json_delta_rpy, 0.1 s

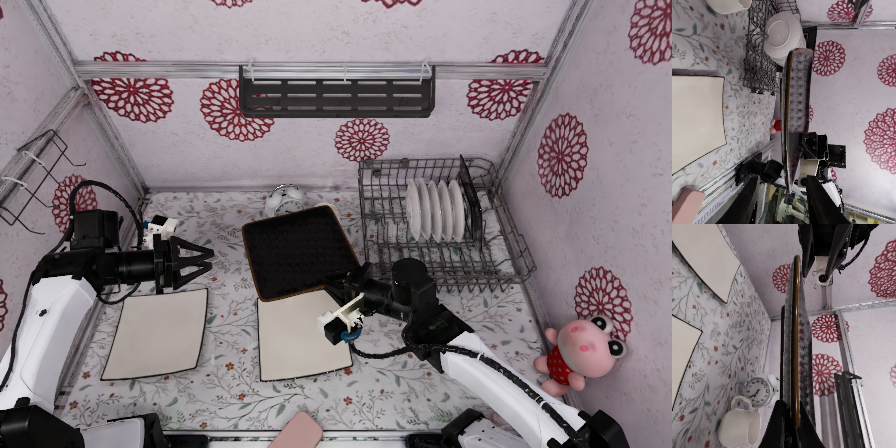R 256 -37 270, 42 89 -19, 26 8 96, 8. L 284 190 299, 32 -89 -32, 13 -29 95, 35. Camera -112 -56 896, 63 0 -78, 0 -100 0

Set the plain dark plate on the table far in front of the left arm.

{"right": {"position": {"x": -0.2, "y": 0.3, "z": -0.4}, "grip": 0.00}}
